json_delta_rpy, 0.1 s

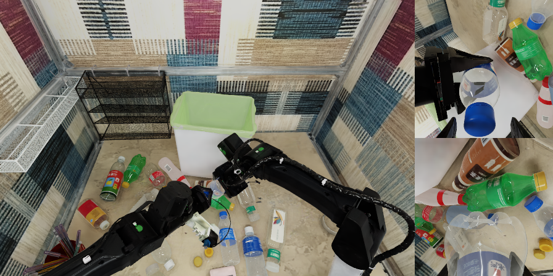R 329 -14 171, 22 36 -91, -75 -53 -39, 51. L 258 49 229, 65 -55 -52, -8 64 -77, 52. Camera -64 62 804, 70 -5 -71, -5 -100 1

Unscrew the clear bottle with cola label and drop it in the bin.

{"right": {"grip": 0.10}, "left": {"position": {"x": 0.7, "y": -0.3, "z": -1.2}, "grip": 0.58}}
